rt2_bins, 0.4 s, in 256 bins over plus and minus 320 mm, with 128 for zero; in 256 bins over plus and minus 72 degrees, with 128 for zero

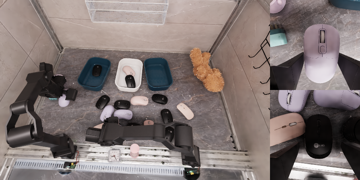R 97 73 46, 37 5 -93, 12 -99 -1, 76. L 272 376 89, 19 -3 -98, -10 -99 1, 54. Camera -111 -24 821, 52 1 -85, 4 -100 2

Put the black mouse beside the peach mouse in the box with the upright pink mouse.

0 128 128 121 128 128 128 30 128 128 128 128 128 128 136
